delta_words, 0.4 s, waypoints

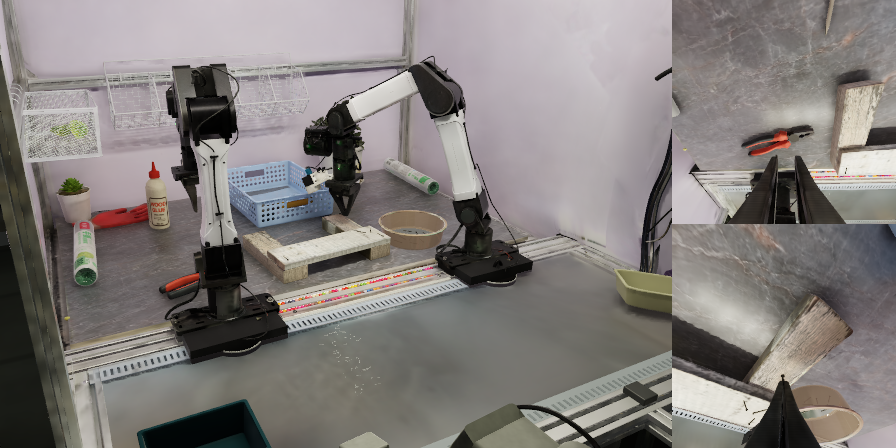R 25 510 1350, 3 100 -1, 41 0 91, 0. L -309 440 1200, 0 100 -1, 91 0 42, 20. Camera 587, 0 38 93, 100 0 0

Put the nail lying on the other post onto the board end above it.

R right 21 up 27 near 55 tipaway 1 cw 17 tipleft 1 close 1 L right 0 tipaway 0 open 1
